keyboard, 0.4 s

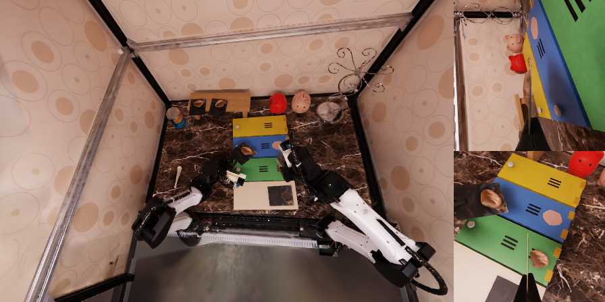R 139 734 241, -27 77 59, 91 0 42, 2. L -70 834 305, 67 30 68, -24 95 -18, 2. Camera 962, -13 92 38, 99 14 0

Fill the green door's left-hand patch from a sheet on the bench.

R> a88 r2 s27 x2 L> d4 f30 s58 k3 e12 j1 x2
